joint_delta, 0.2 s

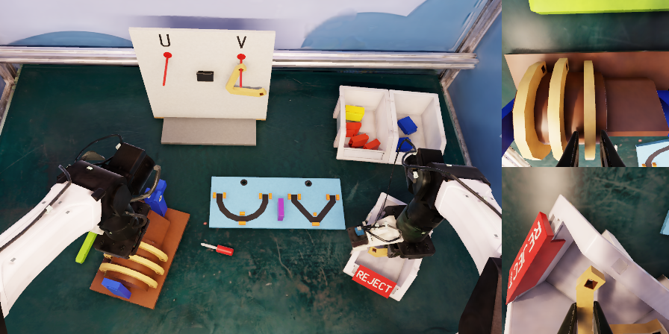R joints -6 94 62 -65 -4 -103, 245 -320 60, -14 8 -99, 99 11 -13, 13. L joints -22 93 66 -62 1 -95, 258 195 81, 0 0 -100, 95 -30 0, 21. Camera -2 -3 859, 48 -4 -88, -2 -100 3

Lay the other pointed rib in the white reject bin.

R502511487512492496487 L500500500500500500499
